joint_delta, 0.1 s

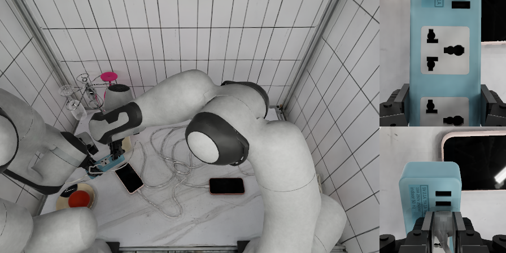R joints 39 35 16 -100 15 138 48, 375 274 115, -20 27 -94, -79 -61 -1, 14. L joints 16 -7 -10 -168 -52 163 63, 331 348 79, 15 -20 -97, -79 -61 0, 48. Camera -111 -49 892, 63 0 -78, -1 -100 -1

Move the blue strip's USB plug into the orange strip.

R501480498507498469512486 L500499501501499499501460
